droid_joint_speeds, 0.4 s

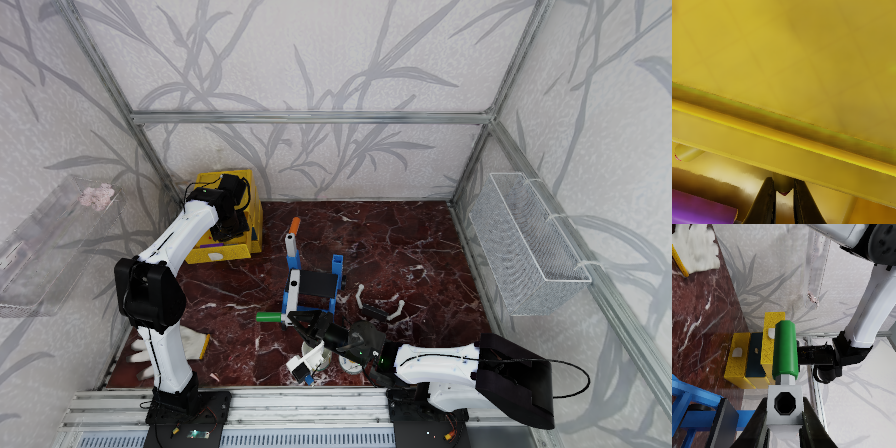R joints 67 69 17 51 2 -89, 152 30 221, 43 90 1, 2 -1 100, 22. L joints -12 113 106 -67 -14 -36, 439 248 173, 31 17 -93, 42 -91 -3, 13. Camera -119 -61 903, 63 -1 -77, -1 -100 1

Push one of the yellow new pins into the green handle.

[0.00, 0.00, 0.00, 0.00, 0.00, 0.00, 0.87, 0.01, -0.27, -0.01, -0.08, 0.30, -0.33, 0.92]
